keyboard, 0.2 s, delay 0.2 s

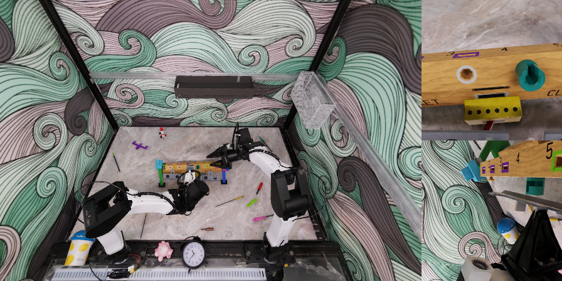R 5 697 476, -92 38 -1, 35 84 -42, 41. L -88 792 438, -2 46 89, 100 5 -1, 5. Camera 896, 1 76 65, 100 -1 0

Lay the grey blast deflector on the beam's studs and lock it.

R> a1 r1 s1 x1 L> d2 f3 w4 x5
